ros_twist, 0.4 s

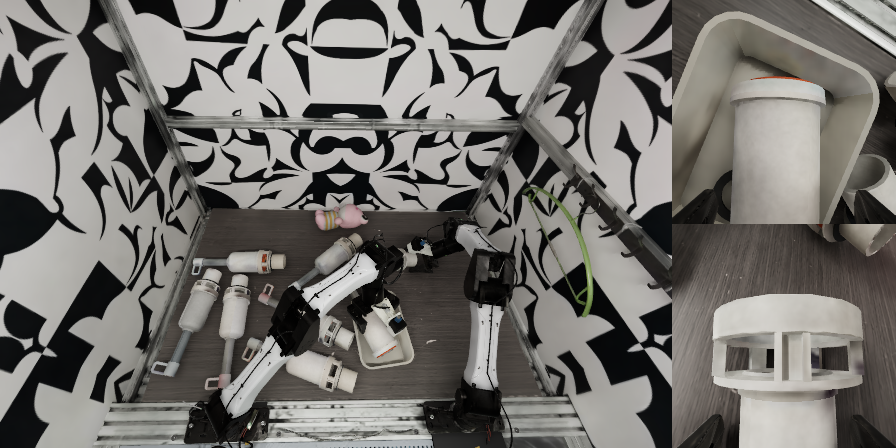R 480 -258 30, 6 75 -66, 98 8 18, 76. L 221 -84 104, -38 -13 -92, -48 87 8, 82. Camera -91 66 900, 65 -5 -76, -3 -100 4

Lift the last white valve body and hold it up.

right_twist: {linear: {x: 0.000, y: 0.000, z: 0.000}, angular: {x: 0.00, y: 0.00, z: 0.00}}
right_gripper: {position: 0.076}
left_twist: {linear: {x: -0.032, y: 0.001, z: -0.063}, angular: {x: 0.06, y: -0.10, z: -0.05}}
left_gripper: {position: 0.082}
